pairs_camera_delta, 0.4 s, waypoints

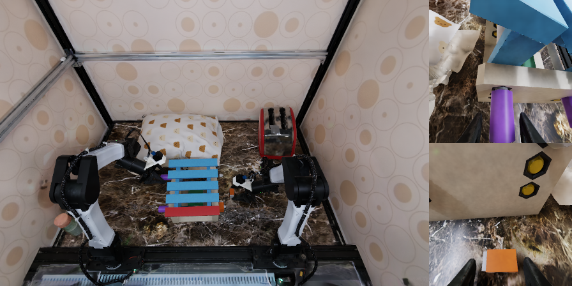R 90 226 911, -87 30 39, 3 -76 65, 55. L -222 149 864, 80 45 39, 3 62 -78, 41. Camera 866, 0 -64 -76

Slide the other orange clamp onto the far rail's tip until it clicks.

R: position x=-4 y=+1 z=+5 rotation rx=+0.2 ry=+0.0 rz=-0.2 grip=+1 | L: position x=+4 y=+0 z=-3 rotation rx=+0.4 ry=+0.6 rz=-1.2 grip=-1
